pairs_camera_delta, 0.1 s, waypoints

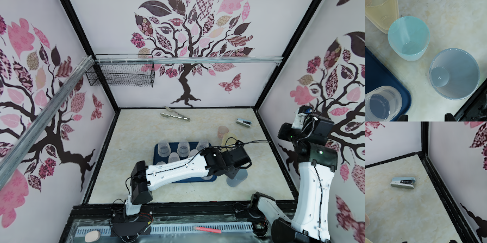R 463 28 658, 28 -29 92, 94 26 -20, 30. L 213 198 682, 44 24 87, 72 48 -49, 29. Camera 878, 1 -65 -76

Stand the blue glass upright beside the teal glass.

R: position x=+0 y=+0 z=-1 rotation rx=+0.0 ry=+0.0 rz=+0.2 grip=-1 | L: position x=-85 y=+17 z=-20 rotation rx=-0.8 ry=-2.3 rz=+1.7 grip=+1
